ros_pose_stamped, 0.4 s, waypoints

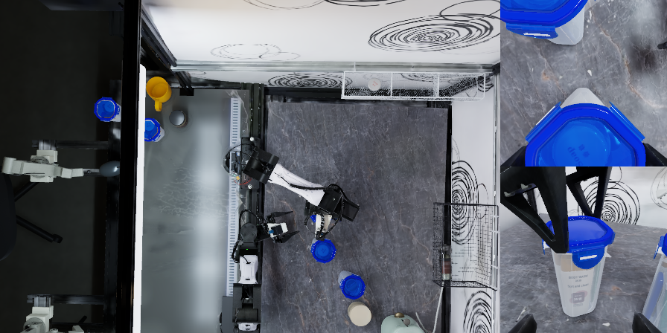R 159 89 123, 95 31 -10, 31 -95 1, 73. L 259 128 159, -2 -30 -95, -99 16 -3, 86. Camera 23 256 2016, -1 2 -100, 100 2 -1
right_pose: {position: {x: 0.1591, y: 0.0892, z: 0.1235}, orientation: {x: -0.731, y: -0.121, z: -0.664, w: 0.102}}
right_gripper: {position: 0.0728}
left_pose: {position: {x: 0.2591, y: 0.1279, z: 0.1593}, orientation: {x: 0.640, y: -0.753, z: 0.112, w: 0.106}}
left_gripper: {position: 0.0855}

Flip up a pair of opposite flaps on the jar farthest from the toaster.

right_pose: {position: {x: 0.1592, y: 0.0889, z: 0.1235}, orientation: {x: -0.731, y: -0.121, z: -0.664, w: 0.102}}
right_gripper: {position: 0.0723}
left_pose: {position: {x: 0.2587, y: 0.1252, z: 0.1654}, orientation: {x: 0.559, y: -0.812, z: 0.112, w: 0.124}}
left_gripper: {position: 0.0819}
